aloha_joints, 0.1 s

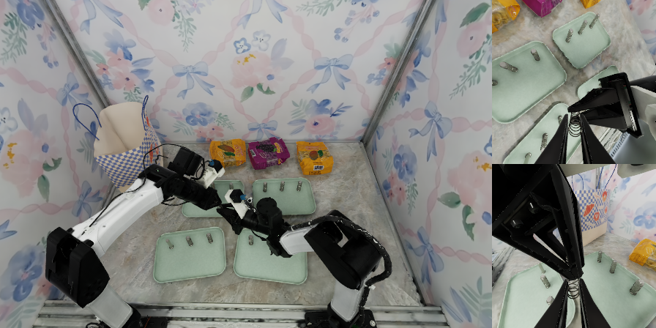R joints 39 102 38 57 -24 1, 318 39 152, 45 89 -12, 88 -46 -9, 16. L joints -30 97 86 -52 21 0, 327 51 186, 19 -52 -84, -61 -73 31, 17. Camera -103 -56 878, 64 1 -76, -3 -100 -3
[-0.523, 1.688, 1.505, -0.906, 0.358, 0.006, 0.18, 0.677, 1.788, 0.667, 0.987, -0.417, 0.019, 0.18]

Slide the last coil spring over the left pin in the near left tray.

[-0.522, 1.688, 1.505, -0.906, 0.358, 0.006, 0.00, 0.670, 1.771, 0.650, 0.987, -0.422, 0.019, 0.33]
